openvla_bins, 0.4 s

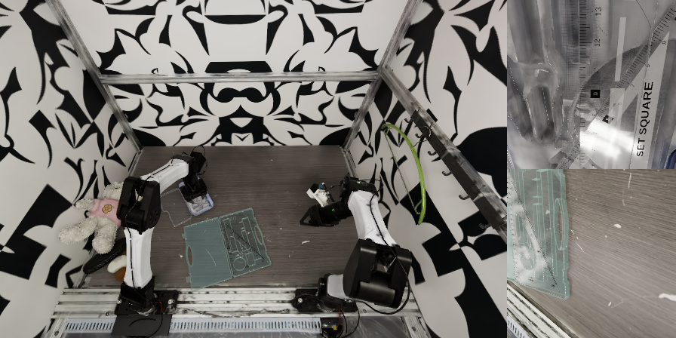R 194 190 789, -61 44 66, 78 17 60, 42. L -253 136 991, -1 65 76, 86 -38 34, 39. Camera 889, 0 -62 -78

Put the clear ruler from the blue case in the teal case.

128 128 129 129 129 129 116 128 128 128 129 128 127 98
